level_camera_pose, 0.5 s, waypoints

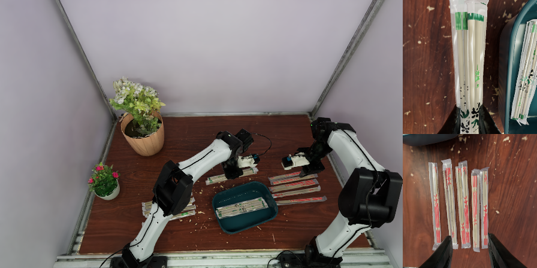R 393 774 427, -17 98 -4, -17 1 98, 40. L 121 809 425, 15 99 2, 24 -1 -97, 19. Camera 896, -1 78 62, 100 1 0
R598693357483598496483501598040 L530702356515599502524499403019

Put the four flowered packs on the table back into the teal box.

L540699326516599503526499403000
